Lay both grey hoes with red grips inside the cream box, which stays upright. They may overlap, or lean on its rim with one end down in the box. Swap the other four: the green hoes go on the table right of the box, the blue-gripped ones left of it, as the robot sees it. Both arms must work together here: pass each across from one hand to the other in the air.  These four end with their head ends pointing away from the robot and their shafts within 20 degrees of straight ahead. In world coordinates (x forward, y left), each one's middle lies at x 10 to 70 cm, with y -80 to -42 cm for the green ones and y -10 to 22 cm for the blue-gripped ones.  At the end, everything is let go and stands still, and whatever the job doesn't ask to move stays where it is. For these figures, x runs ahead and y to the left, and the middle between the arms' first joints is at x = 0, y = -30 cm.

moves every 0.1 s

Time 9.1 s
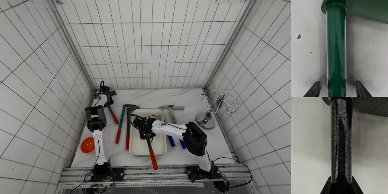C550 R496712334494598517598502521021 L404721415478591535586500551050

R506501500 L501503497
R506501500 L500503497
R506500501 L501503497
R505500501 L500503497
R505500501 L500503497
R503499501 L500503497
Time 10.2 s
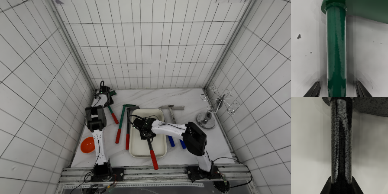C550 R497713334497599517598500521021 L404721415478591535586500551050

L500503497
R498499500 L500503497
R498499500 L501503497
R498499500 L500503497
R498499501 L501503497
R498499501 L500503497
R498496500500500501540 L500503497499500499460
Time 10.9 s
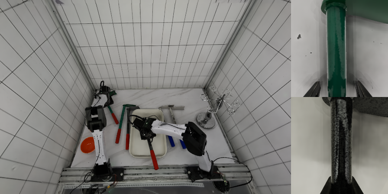C550 R498713334497599517598499521025 L404721415478591536586500551041

R498493500500500501540 L500504497499500499460
R498493500500500501540 L500504497498500500468
R499496500500500501534 L501504496498500500478
R500499499500500501528 L501504496498500499478
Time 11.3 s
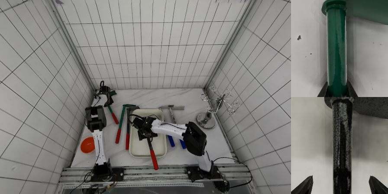C550 R497712334497599517598499521079 L404721415478591536586500552022

R500499500500500501513 L501504496498500499478
R502493500499500500500 L499489503502500500490
R504487499499500499500 L498474511507499501490
R503471501498501502500 L499459510507499500490
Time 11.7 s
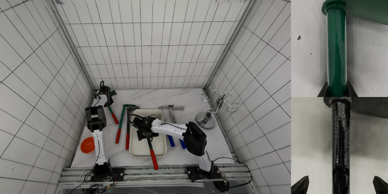C550 R498711334498599516598498521091 L404721415478591536586500551022

R502458503498502505500 L500445508507500500490
R502441502499505517500 L515427506509502494490
R502427499499507528500 L530411506513505488490
R508418495499509537500 L553396505520508480490
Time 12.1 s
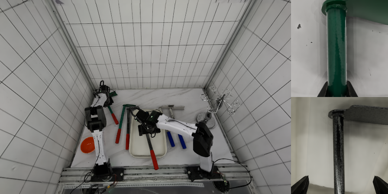C550 R499694336486598517598511516091 L408718411485594530586498550022

R510419494499510541500 L571382506526510474490
R512432498499509542500 L583377505531512470490
R511441502499508543500 L592382503531514467490
R512450511501506544500 L594394499530515465490
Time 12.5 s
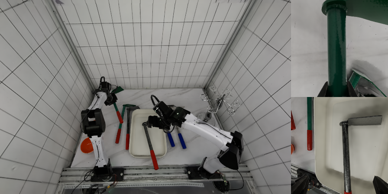C550 R507674336457588522590543505091 L426700406509592539587473542022

R513452519503504545500 L593402498528515464490
R514456527507503546500 L592404496528515463490
R515458532510502547500 L592399495529515463490
R514466533512501545500 L592392493531515462490
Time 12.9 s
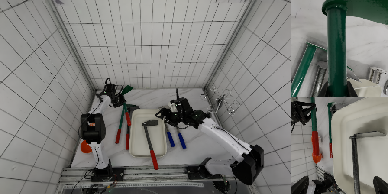C550 R520667346429563533565576494091 L454690398544579543576442530022

R513469533513501543500 L591386491532516461490
R505472529514500538500 L590389490531515462490
R500472526515500535500 L589395489529513463490
R492473522515500531500 L589406488527512465490
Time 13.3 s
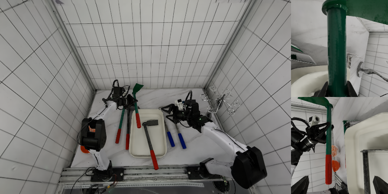C550 R525668357418537543538592492091 L479681391567559544558421519022

R487479520514500527500 L588413487525511466490
R482487516511501521500 L580425492522508472490
R479491511509501516500 L572434497521505477490
R477492503507499510500 L554446501518503484490
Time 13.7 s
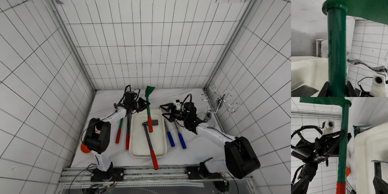C550 R520670362414523546522597493091 L503680384579547539545412514022

R476495495505496506500 L538463504513502490490
R484494494505497504500 L522465508512501492490
R491494496505498503500 L511459512513499492490
R496492498505498503500 L508450513516499492490
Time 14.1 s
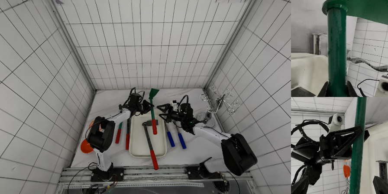C550 R516671361413522545521598494091 L508685382580548536545413517022

R497493497505498503500 L509445512517500491490
R496493497505498503500 L510444512517501491490
R496493497505498503500 L510444511517501491490
R497494497504498503500 L510444511517501491490
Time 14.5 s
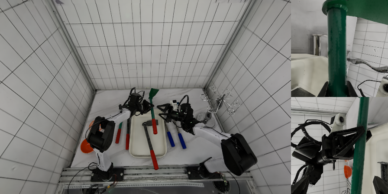C550 R516670362413519546520598496091 L508685383579548537545412517022

R497496497503498502500 L509446511517501491490
R498497498 L506452509515501492490
R499498498 L504462506512501494490
L503477503507501496490
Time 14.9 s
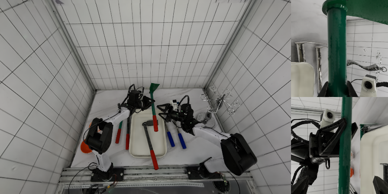C550 R515669361413517546519598499091 L510672386582538543539408505022

R499501498 L503493501503501498490
L501504499
L500508499
L500509498
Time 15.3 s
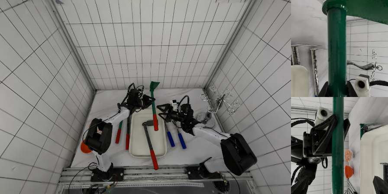C550 R515669361413517545518598499091 L510669386583535544538407502022

L500509499
L500509499
L499509499
L500509499
L500508499
L500508499
L500506500
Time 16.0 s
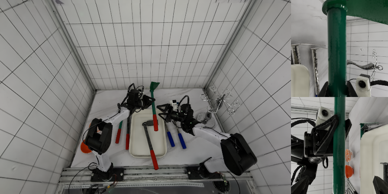C550 R515669361412517545518598499091 L510670386583535543538407503022

L500505500
L500504501
L500504501
L500504501
L500504500
L500503500
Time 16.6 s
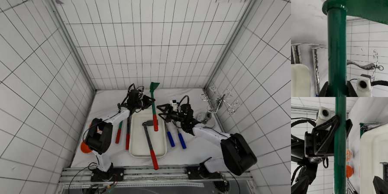C550 R515669361412517545519598498091 L510671386583536543538408504022

hold
hold
hold
R484503500499496499460
R467506499498492499460
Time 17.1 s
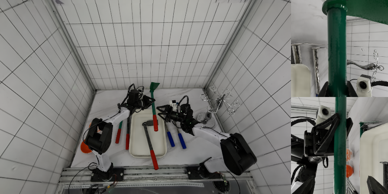C550 R515670361412518545519598498073 L510671386583536543538408504022

R468506500498493499460
R479502503499495500460
R494496504501499501460
R498497505500500500476
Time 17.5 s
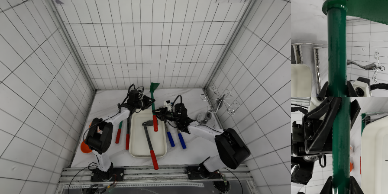C550 R506672359409519537520598497022 L510672386583536543539408504022

R498498505500501500479 L500497500
R498498505501501500479 L500497500
R499498505501501500479 L500497500
R499498505 L500497500
R499498504 L501497500
R499498504 L501497500
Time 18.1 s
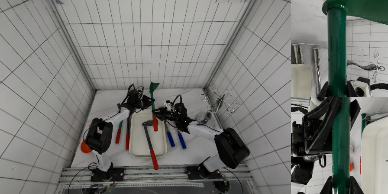C550 R506672360409520537520598497022 L509672386583537543539408504022

R499498502 L502497499
R500498502 L502498499
R500498502 L502498499
R500498502 L502498499
R500498502 L502498499
R500498502 L502497499
R500498501 L502497499
R500498501 L502498499
R500498501 L502498499
R500498501 L502498499
R499473503512500505490 L498517495493500504528
R497448505524499509490 L494537490486499507528
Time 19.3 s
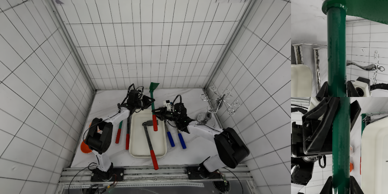C550 R506672360409520537520598497022 L509672386582536543538408504025

R497442504526499510490 L493542490485499508524
R497434502527497511490 L485550493483497509500
R504441497525495509490 L478545495484497508500
R512451493521494506490 L472540495485497508500
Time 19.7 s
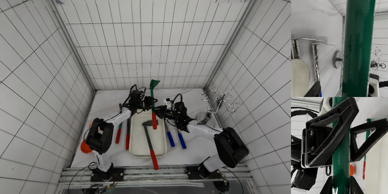C550 R505668362409516539518598502022 L513673383584538539539408505049

R527460493518496500490 L456538490484499510500
R542467493517497495490 L441536487483499512500
R556476497515505484490 L417539477482500520500
R565485502514511476490 L400547467479501528500
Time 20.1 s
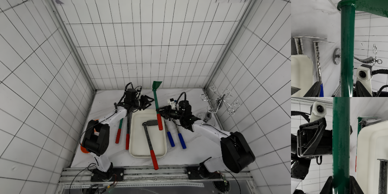C550 R513670361410524536526597500022 L506669382585538536539408504050

R500500500500500500490 L500500500500500500500
R500500500500500500490 L500500500500500500500
R490502496500496503490 L518492501504501495500
R505487495504498502490 L505505500
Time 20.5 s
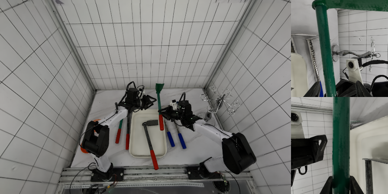C550 R518676362416536541536593492022 L510665379587536533539408497050

R506473499511498504490 L487514507496496502500
R504471498512498505490 L483518509494495504500
R503471498512497505490 L484519508494495504500
R502471497512497505490 L484520507493495504500
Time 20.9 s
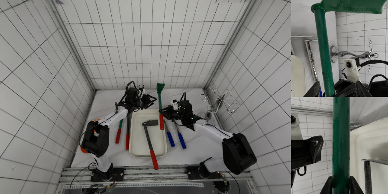C550 R519675363417536543536593491022 L510664380588534534537407496050

R502473497511497505490 L486520505493496504500
R499480497509496504490 L491519502494497504500
R498489498506496503490 L496517500495498503500
R498498499503497501490 L499514500497499502500
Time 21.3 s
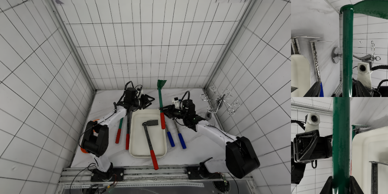C550 R520668362414528543532595501022 L507666381586537535539408500050

R499502499 L499512500498500502500
R500503500 L500510500
R500503501 L500508500
R500503502 L500504500
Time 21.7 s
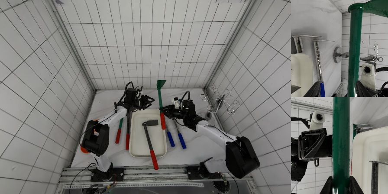C550 R519668362414528542531595502022 L507669381585539535540409502050

R500503502
R500503502
R500503502
R500503501
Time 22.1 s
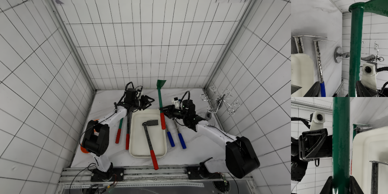C550 R519668362414528542531595502022 L507669381585539535541409502050

R500502501
R500502501
hold
hold
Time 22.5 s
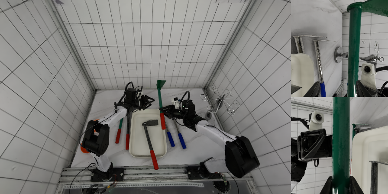C550 R519669362414528542532595501022 L507669381585539535541409502050

hold
hold
hold
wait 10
R505506499499502495490 L492505496499500503484
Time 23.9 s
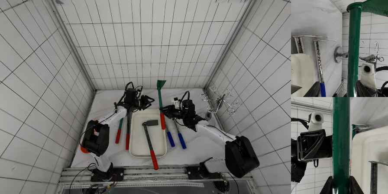C550 R519669362414529543532595501022 L507669381585539535541409502046

R510513498498503491490 L484510492498501507484
R525524496496506480490 L463518485496502515491
R537530494496508471490 L445522477495503522500
R552529494497512462490 L427520471495504528500
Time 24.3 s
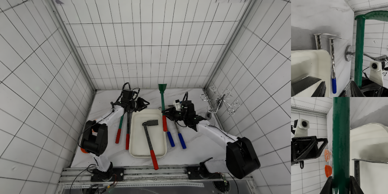C550 R526678361424547545549587493022 L496677379579552532553416506035

R561527494499513456490 L418514467497506531500
R567524494499515453490 L415513469499506532500
R571524494498516452490 L415518470499507533500
R574523493497518451490 L419527473498506533500
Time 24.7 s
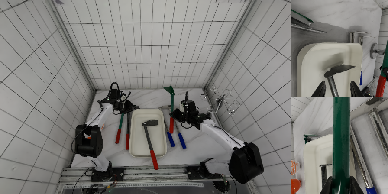C550 R543685361456572553579559485022 L469683375561573530575435507035

R576521491496519451490 L421531477498506533500
R577518491496519451490 L439536486500504528500
R577515491496519451490 L456542493501502523500
R574522494492513452490 L480540490497502514500
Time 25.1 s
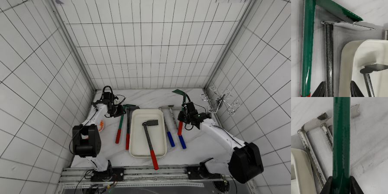C550 R561690360495583556593525472022 L452692372543585529588454505035

R572529496488508453490 L494532489495501507500
R564543504482498464490 L500518493496501503500
R557552510478491475490 L501510494497500502500
R545554510483494485490 L500505495
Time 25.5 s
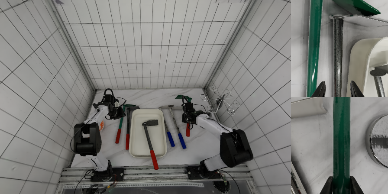C550 R581706363526588540595484474022 L450699371539588527591458506035

R530552509490497492490 L500504494
R516538502495500496490 L501504493
R509531494496502498490 L501504492
R507522489496503498490 L501504493
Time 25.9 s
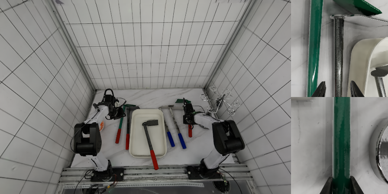C550 R585717366528589537595478479022 L450700370538589526591459506035

R508517487496504499490 L500502494
R508514485496505499490 L500501496
R508513485495505498490 L500500497
R504511488496503499490 L500499498
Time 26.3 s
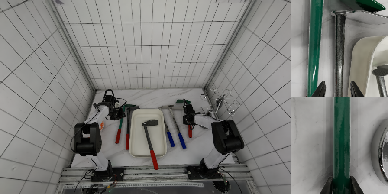C550 R586719366528589537596479480022 L450701369538589525591460506035

R501509492497501500490
R499507496498499501490
R497505498498498502490
R499506495
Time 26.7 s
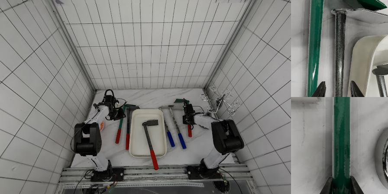C550 R584719368525588540597480484022 L450701369538589524591460507035

R501506493497501501490
R503506492497503500490
R504506491497504500490
R505506490497504500490
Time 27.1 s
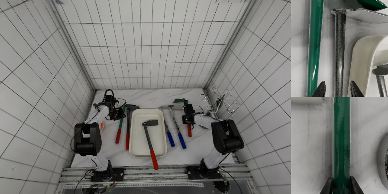C550 R584719368523588540597481485022 L450701369538589524591460507035

R505506490497504500490
R504506490497504500490
R503506490497504500490
R503505492497503499490
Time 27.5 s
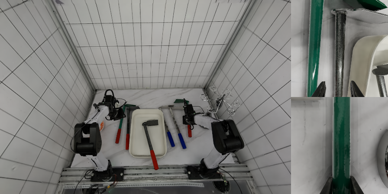C550 R584719367524589539597482483022 L450701369538589524591460507035

R502504494497502499490
R502503495
R502503495
R502503495
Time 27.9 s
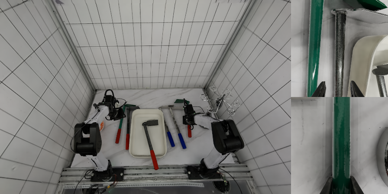C550 R584719367524589539597482482022 L450701369538589524591460507035

R502503495
R501503496
R500503496
R500503496
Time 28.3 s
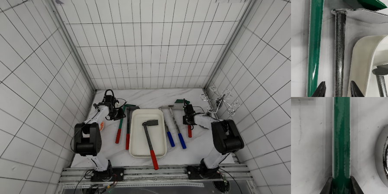C550 R585719367525589539596481481022 L450701369538589524591460507035

R500503497
R500503497
R499503497
R499502497
R499503497
R499503497
R499502497
R499502498
R499502498
R499502498
R499502498
R499502498
R499502498
R499495498499499501529 L503504503502501500500
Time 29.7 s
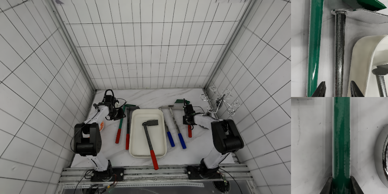C550 R585720366526589538596480481023 L450701369538589524591460507034

R499488498499499501529 L505509506503502500500
R499488499500500500524 L511522509504502500500
R498490502 L516537509503502500500
R498485502502500501500 L517545505500502500500
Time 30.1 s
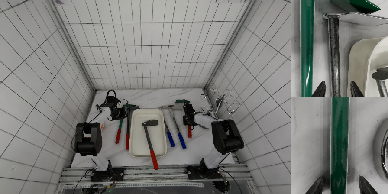C550 R585719364526591533596479482049 L454703371539588528591459502034

R498480500502500500500 L514547503498500500500
R493465499502500501500 L508540501497499501500
R488451500503499501500 L505533499497499501500
R468437501506493506500 L502527498497499501500
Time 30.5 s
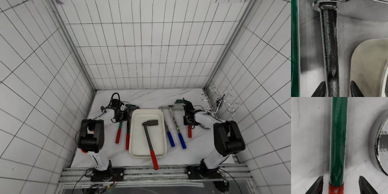C550 R584713362526592528596478485049 L459712371540588527591458501034

R452432498507487511500 L500525495496499501500
R438443494507481516500 L499523494495499502500
R431455493508477519500 L498520495495499502500
R438478498509479518500 L498519495495499502500
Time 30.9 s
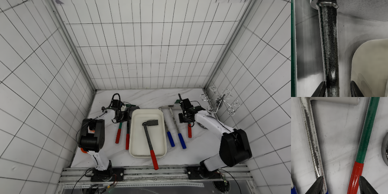C550 R566698359507594535600491504049 L459714371540588527591458501034

R446493505510481517500 L497518495495499502500
R467505506508489511500 L497518495496499502500
R483511504506494506500 L497518495496500502500
R491504507507497504500 L498515495496500501500
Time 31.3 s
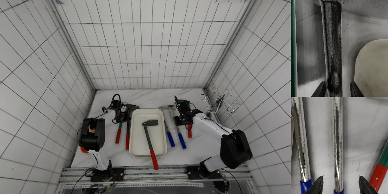C550 R558702356496594533599500514049 L459716371539589525591459502034

R493498510508499503500 L499510496
R493493512508499503500 L499504498
R493492512508499503500
R493492511508499503500
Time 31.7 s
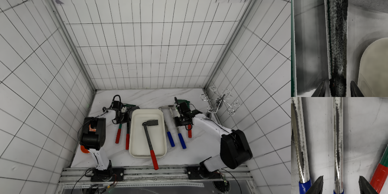C550 R557703356495594534599500515049 L459718370539589523591460503034

R493492511508499503500
R494492510507499502500
R496492508505499502500
R498493505504500501500
